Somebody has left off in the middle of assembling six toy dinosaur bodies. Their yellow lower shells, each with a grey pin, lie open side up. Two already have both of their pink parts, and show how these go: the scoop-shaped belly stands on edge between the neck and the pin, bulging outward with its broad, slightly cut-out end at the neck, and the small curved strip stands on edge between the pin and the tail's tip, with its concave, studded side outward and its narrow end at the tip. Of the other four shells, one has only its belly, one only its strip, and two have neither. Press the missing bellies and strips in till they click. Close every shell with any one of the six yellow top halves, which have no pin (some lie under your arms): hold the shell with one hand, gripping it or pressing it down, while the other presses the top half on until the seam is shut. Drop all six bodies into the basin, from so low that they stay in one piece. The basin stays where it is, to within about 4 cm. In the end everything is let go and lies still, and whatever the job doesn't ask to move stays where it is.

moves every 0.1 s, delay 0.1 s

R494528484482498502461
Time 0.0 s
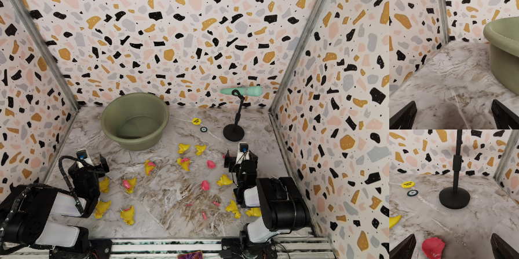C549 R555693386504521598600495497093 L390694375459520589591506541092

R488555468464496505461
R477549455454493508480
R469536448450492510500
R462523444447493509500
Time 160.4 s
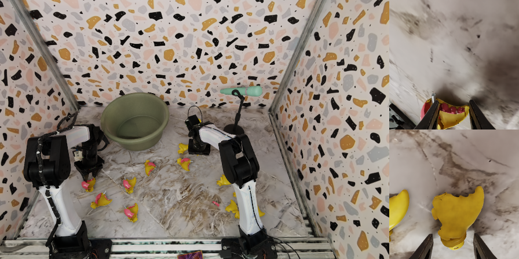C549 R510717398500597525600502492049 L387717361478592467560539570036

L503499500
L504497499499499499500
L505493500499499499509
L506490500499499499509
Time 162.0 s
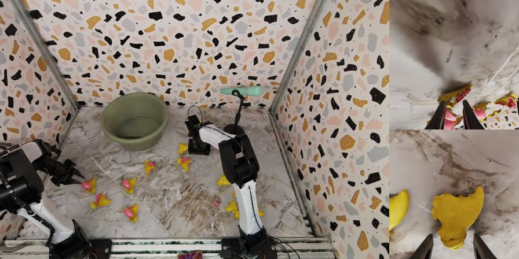C549 R510717398500597525600502492049 L382712356544589513546465582020

L493483503547497493500
L494484505538497498500
L497483512528500502500
L500483513520502503500
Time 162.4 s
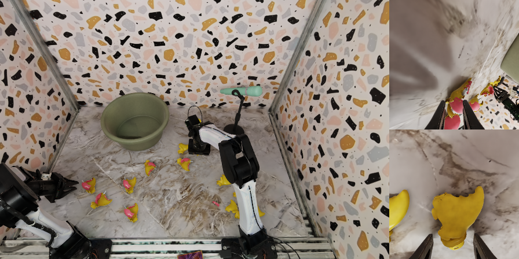C549 R510717398500597525600502492049 L379712352551573546532435569020

L499483513515503504500
L499484511513502503500
L500485509511502503500
L500486509510502502500
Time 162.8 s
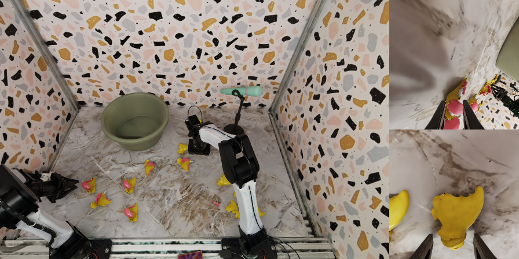C549 R510717398500597525600502492049 L379711353551570551533430563020

L500488507508501502500
L501493504505501501500
L501496502
hold
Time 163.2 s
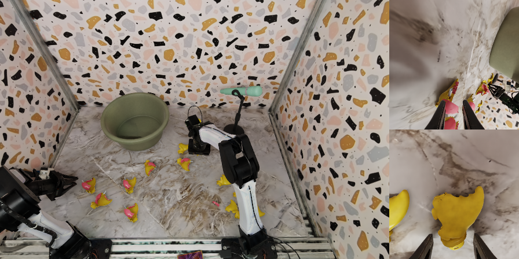C549 R510717398500597525600502492049 L379707355550567555535426557020

hold
hold
hold
L495504504502499506500
L489506509504497511500
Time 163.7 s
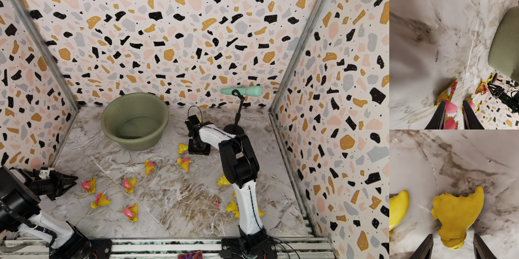C549 R510717398500597525600502492049 L379707355550566556536425556020

L491508510505497516500
L494509511506497519500
L499511509504498517500
L499512508502498514500
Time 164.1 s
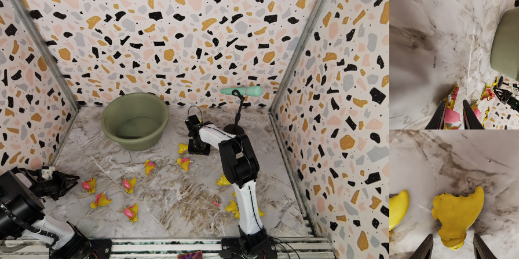C549 R510717398500597525600502492049 L380708357543567561542426552020

L497512508501497510500
L497512507499497507500
L496510506499497505500
L495507505498498505500
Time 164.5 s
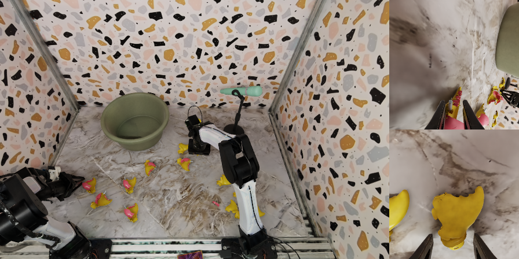C549 R510717398500597525600502492049 L383712358539568562548428549020

L493505503498498504500
L493505502498498504500
L493505501498498503500
L493505501498498503500
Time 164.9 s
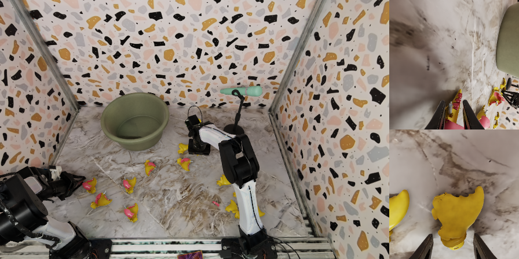C549 R510717398500597525600502492049 L384712358538568562549428549020

L494505501497498503500
L494505501498498503500
L496504501498498502500
L498502501
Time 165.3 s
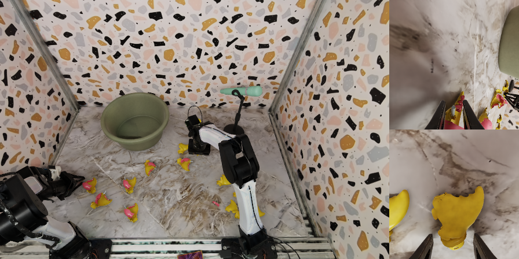C549 R510717398500597525600502492049 L382713358536570562550430550020

L500502500
hold
hold
hold
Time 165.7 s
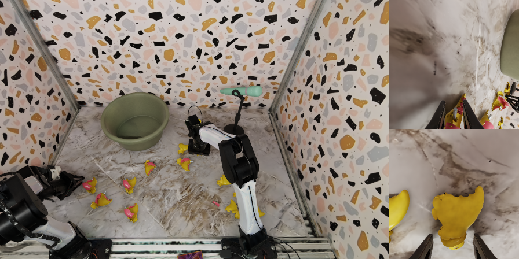C549 R510717398500597525600502492049 L382713359534571562550431552020

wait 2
R500501500 L502501501
L503501502
R500501500500500500460 L502501502500500500480
R500502500500500500460 L501500501500500500480
R500502500500500500470 L499500500501500501494
R500501500500500500471
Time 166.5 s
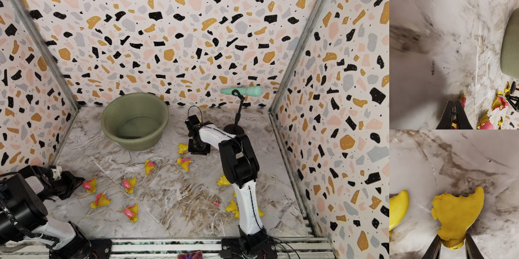C549 R510717398500597525600502492030 L383714359534571562550431552004

R500501500500500500471
R500501500500500500471
L502498497498499499497
L504496495497499497497
R501499497499500500490 L505488493495498497497
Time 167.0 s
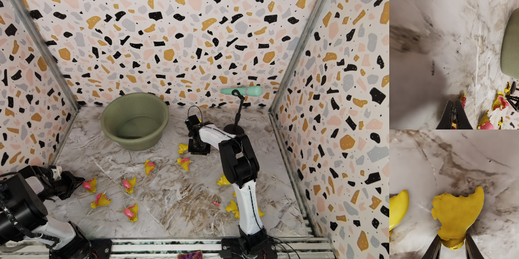C549 R510717398500597524600502492030 L383714359534571562550431552004

R502496494498500499490 L505481493494497497497
R499488494498499501490 L512468497494498499497
R496479494498499502490 L519459502494498501497
R485468485499496506490 L537452508495501504497
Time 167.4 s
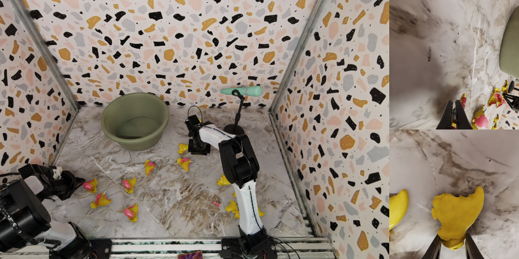C549 R511717398501597524600501492030 L386709357535573558549433556004

R473459478501494510490 L550451511496502505497
R457453459502489514490 L563457514499502505497
R445450442502485517490 L568463516501501504497
R437458430500482519490 L573475518504500501497
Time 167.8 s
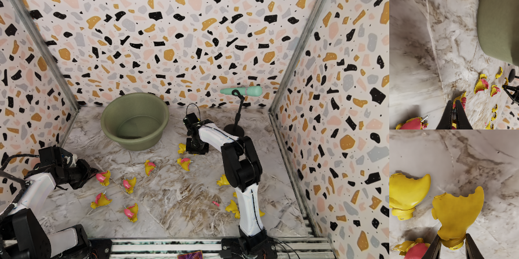C549 R504709392493597524600508498030 L406696360537576553560437549004

R435466429499481520490 L574481523509499499497
R436475430498482520490 L574493525512499495497
R436480431497482520490 L574506523513499492497
R439486436497483519490 L564525517508498492497
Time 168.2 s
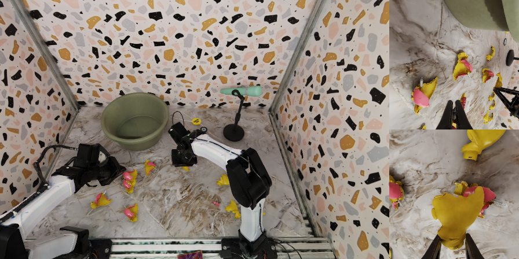C549 R485701370474595518596523518030 L435695361544575550566435539004

R443490442497484518490 L557532514507499492497
R455498459498488514490 L538527515507497494497
R464503473499492510490 L524521515507497495497
R476503487499496507490 L511508516508496495497
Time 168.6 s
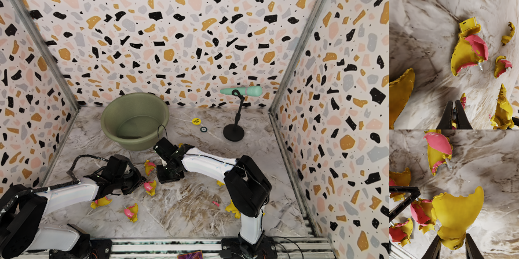C549 R470703352461592509588534533030 L452712358548576544566436538004

R483506493499498505490 L505501515507496496497
R490506495498499503490 L502499511505497498498
R493503495498499503490 L500498508504498499498
R494500494499499503490 L499498506503498500498
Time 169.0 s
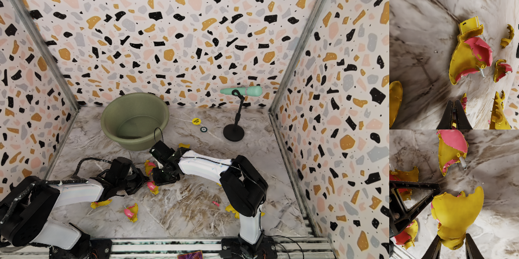C549 R467704352459591509587536534030 L454714361550572548563432537003

R495499494499499503490 L499498505
R495499494499499503490 L499498505
R495499494499499503490 L499498505
R496498494 L499498504
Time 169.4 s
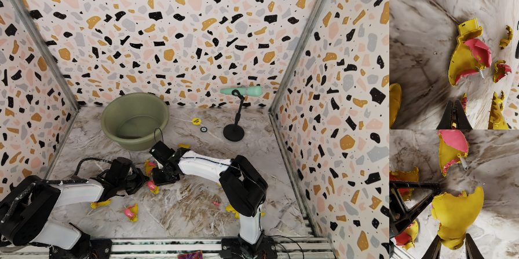C549 R466705352458590509587537534030 L454714361550572549563432537003

R496497496 L500498503
R498496498 L500498502
R499495500 L501498502
R500496500 L501498501
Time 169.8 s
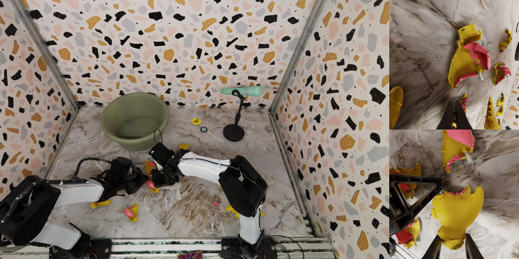C549 R465705350457590508586538534029 L453714362549572550563432537003

R500496500 L501498501
R500496500 L501498501
R500496500 L501499501
R500496500 L501499500
R500498500 L501499500
hold
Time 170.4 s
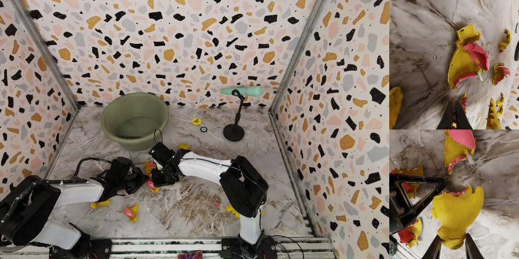C549 R465704350456590508586539534029 L453714362549571550563431537003

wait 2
R499502500500498501490
R497503499501497502490
R496506497500497502490
R496508497500496501490
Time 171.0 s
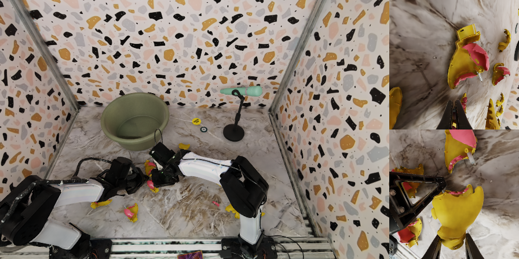C549 R465705350456589508585539534029 L453714362549571550563431537003

R496507498500496501490
R497508499500497500490
R498508499
R499508499
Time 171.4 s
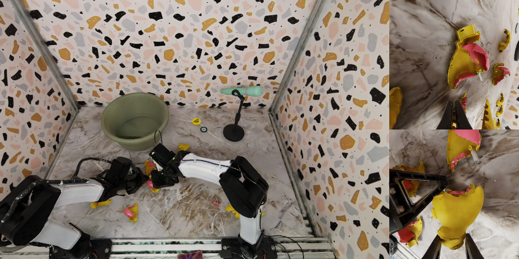C549 R464706349454589507584540535029 L453714362549571550563431537003

R499507499
R499507500
R499507500
R499507500
R499507500
R500507500
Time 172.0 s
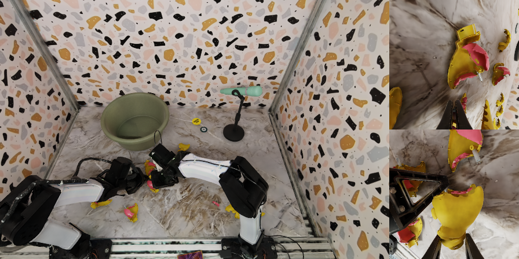C549 R464706349454589507584540536029 L453714362549571550563431537003

R500506500
R500503500
hold
hold
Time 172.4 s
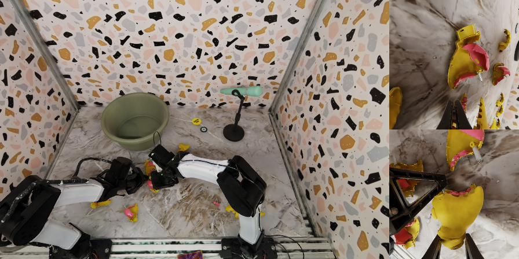C549 R464707349455589506584540537029 L453714362549571550563431537003

hold
R499501500
R498501500500500501490
R497504500500499501490
R497506499499499500490
R497509498
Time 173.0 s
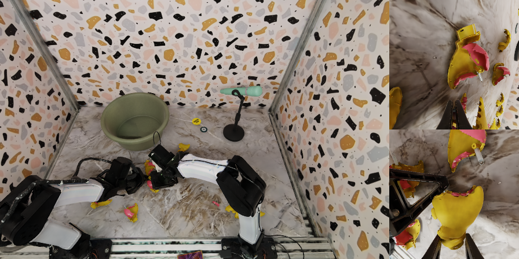C549 R463708349454589506583540537029 L453714362549571550563431537003

R496510498498498499490
R495511498
R496511498
R497511498499499499490
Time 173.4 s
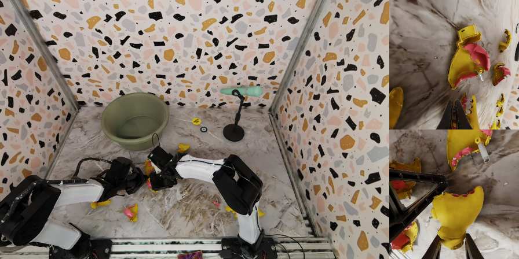C549 R462710349455589504583541538029 L453714362548572551563432537003

R497513497498499498490
R497513497
R498512496498499498490 L502499500
R498512496498499498490 L502499500
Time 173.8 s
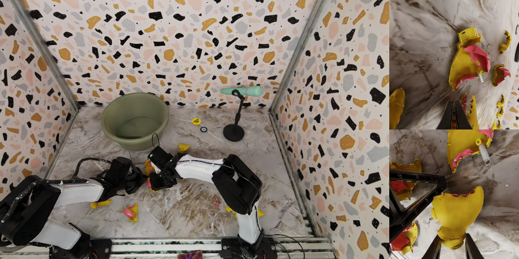C549 R462711349454589504583541538029 L453714362548572551563432537003

R498511496498499498490 L503499499
R498511496498499498490 L503499499
R498511496498499498490 L503499499
R499511496498499498490 L502499499
R499511496498499498490 L502499499
R498511496498499498490 L502499499
R499511496498499498490 L502499499
R499511496498499498490 L502499499
R499511496 L502499499
R499511496 L502499499
R499511496498499498514 L502499499
R499511496498499498510 L502499500
R499511496498499498509 L502499500
R499506497 L497499503
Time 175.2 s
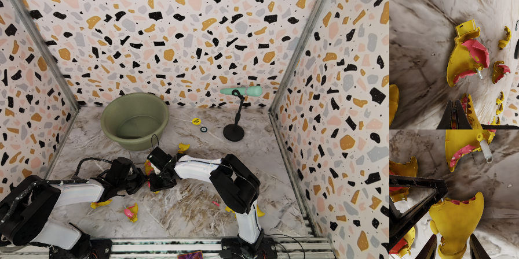C549 R462713348456590503584540538040 L455714361550571549563431536003

R499498499 L494500506501497501498
R499496501 L494500506501497502498
R502493500 L495500505501497502498
R504489500501499500500 L495500505501497501498
R504481505502499502500 L496500504
R504473509503499503500 L496500504
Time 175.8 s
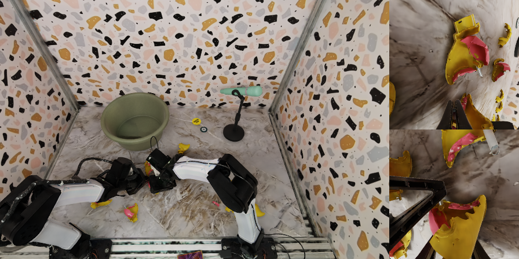C549 R462715348457590502584539538039 L455714361551571549563431536003

R503471518505500504500 L498500503
R503471526506501505500 L499499502
R504476528505502505500
R505482524504503503500
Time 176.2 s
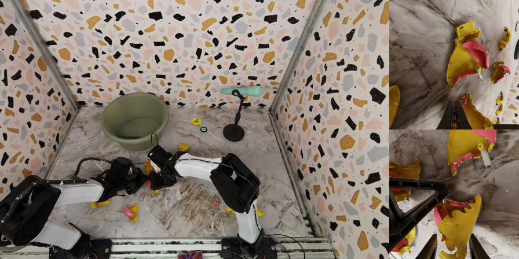C549 R462711351455589504582540540039 L454714362550571550563431536003

R503485515503502503467
R501486509502501502467
R501488507501501502485
R495487504502499503500 L504499498
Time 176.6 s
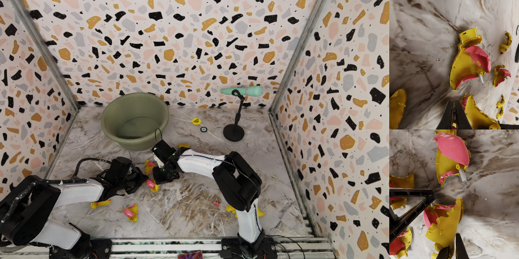C549 R465710356455589506584540538006 L453714362547572551563432538003

R495488503502499503500 L504499498
R495488503501500503500 L504499499
R496489503501500503506 L503499499
R498491502 L503499499
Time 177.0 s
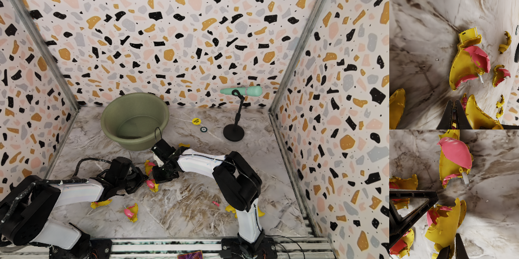C549 R464709356454589506583540539006 L453714362548572551562432538003

R500494501 L502500498
R500494501 L502500499
R499495501
R499496501
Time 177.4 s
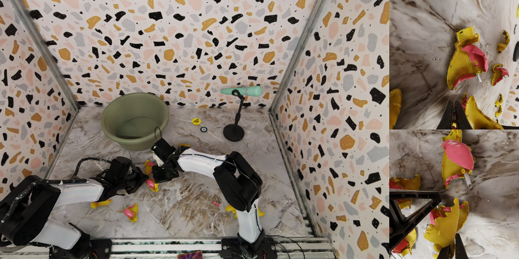C549 R464708356453588506583541539005 L453713362549571551562431537003

R498497501
R498497501
R498497501 L499502499
R498498501 L499502499
R498498501 L499502499
R498499501 L499502499
R498499501 L499502499
R498499501 L499502499
R499499501 L499502499
R499499502 L499502499
R499499501 L499502499
L499502499
L499502499
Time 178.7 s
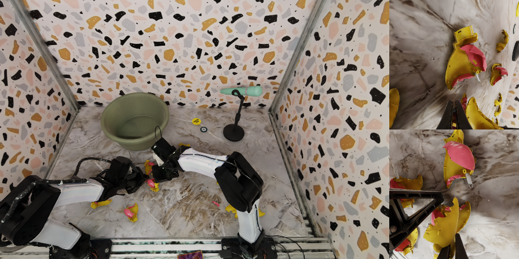C549 R464707356453588507582541539005 L454713363549571551562430537003

L499502499
R499502501 L499502499
R497503502501501500500
R496506502
R495510502
R495514500
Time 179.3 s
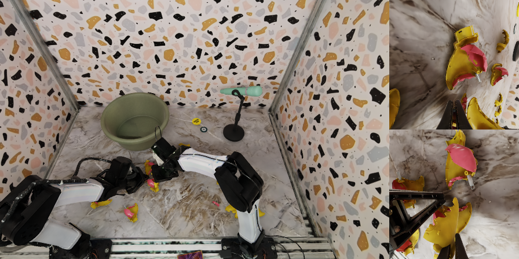C549 R463706356452587507582542539005 L453713363549571551562431537003

R494518499
R495520498500500499500 L500501498
R496521497 L500501498
R497520497
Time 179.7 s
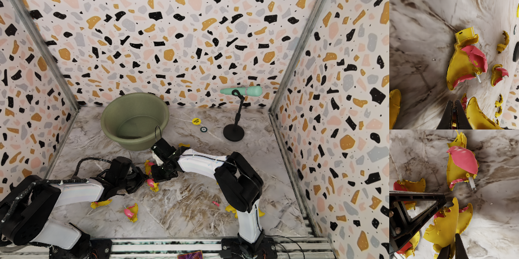C549 R462707357451587508581542539005 L453713363549571551562431537003

R497520497
R498519497498500497500
R499519497498500497500
R500518496498500497500
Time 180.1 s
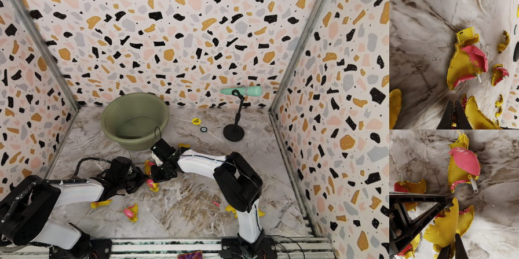C549 R462707357450586509581543540005 L453714363549571551562431537003

R500518496498500497500
R500516497498500497500
R501514497499500497500 L502498500
R501514497499500497500 L502498500
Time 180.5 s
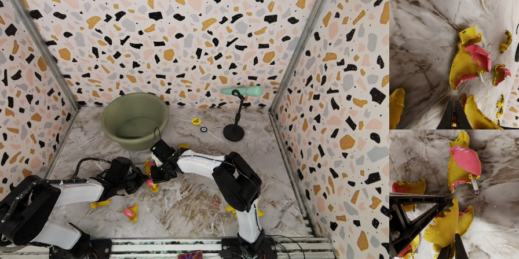C549 R461708357450586508581543540005 L453714362548572550563432538003

R501514497499500497500 L502498500
R501514497499500497500 L502498500
R501514497499500497500 L502498500
R501514497499500497500 L502498500
R502514497499500497500 L502498500
R502514497499500497500 L502498500
R501514497499500497500 L502498500
R502513497499500497500 L502498500
R502513497499500497500 L502498500
R501514498 L502498500
R500515498 L502498500
R500516497 L502498500
R500517497499499497500 L502498500
R500517497 L502499500
R500517497 L502499500
R501516497498500497500 L502498500
R501516497 L502498500
R501516497 L502498500
R501516497499499497500 L502498500
R501516497 L502498500
R501516497499499497500 L502498500
R500516497 L502498500
R501516497498500497500 L502498500
R501516497498500497500 L502498500
R501516497499499497500 L502498500
R501516497499499497500 L502498500
R500517497 L502498500
R499518497 L502498500
R499519497 L502498500
R499520496499499497500 L502498500
R499520496499499497500 L502498500
R499520496499499497500 L502498500
R500520496498499497500 L502498500
R500520496498499497500 L502498500
R500520496498499497500 L502498500
R500519496498499497500 L502498500
R500519496499499497500 L502498500
R500520496498499497500 L502498500
R500520496498499497500 L502498500
R500519496498499497500 L502498500
R500519496498499497500 L502498500
R500519496498499497500 L503498500
R500519496498499497500 L503498500
R500509498499500499500 L503498500
R500499500500500500500 L503498500
L503498500
L503498500
R500500499500500500490 L503498500
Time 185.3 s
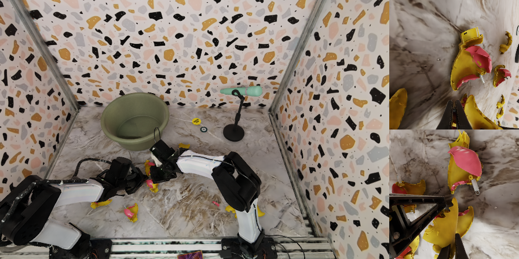C549 R461708357450586509581543539005 L452714362547572551562432538003

L503498500
L503498500
L503498500
L503498500
R503499498499499499496 L502498500
R506498496499499498496 L503498500
R513493496499500496496 L503498500
R520489496499501494496 L503498500
R538486488499503487496 L502498500
R554484482499505482496 L500498502
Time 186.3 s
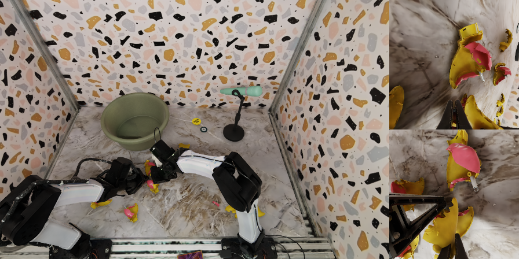C549 R462708356452587508582542539005 L454714361550571549562431537003

R575483471501507473496 L495499505501498502498
R593485460502508465496 L488502508501495505498
R603490454504508457496 L487503508501494505498
R610493454506508451496 L488504506501494505498
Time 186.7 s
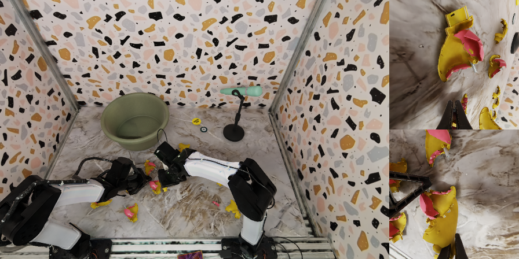C549 R476703349468594513590525537005 L457713360554569547561429534003

R606497462510505446496 L488505505500495505498
R603497470514502442496 L490504503500496504498
R584500487519497440496 L493503501499497502498
R570501502522492439496 L497502500
